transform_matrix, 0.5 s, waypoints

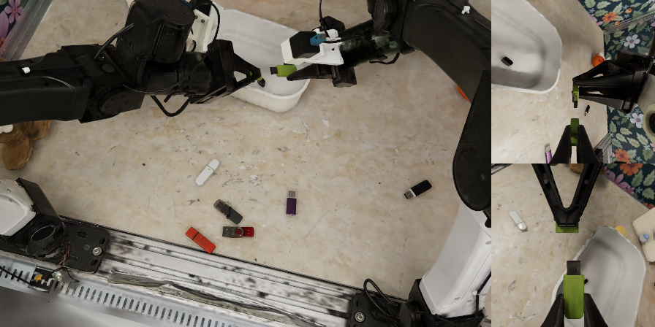R 345 -34 147, -12 78 -62, 84 41 35, 18. L 296 29 180, 52 -69 -50, -4 -60 80, 6. Camera -90 -55 733, 39 9 -92, 24 -97 0
right matrix: -0.522 0.845 -0.118 0.345 0.480 0.405 0.778 -0.034 0.705 0.349 -0.617 0.147; gripper: 0.018
left matrix: 0.852 -0.039 0.522 0.296 0.397 -0.602 -0.693 0.029 0.341 0.797 -0.498 0.180; gripper: 0.006

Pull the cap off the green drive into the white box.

right matrix: -0.527 0.842 -0.115 0.346 0.475 0.403 0.782 -0.034 0.705 0.358 -0.612 0.152; gripper: 0.000
left matrix: 0.845 -0.037 0.533 0.298 0.409 -0.597 -0.690 0.029 0.344 0.801 -0.489 0.183; gripper: 0.000
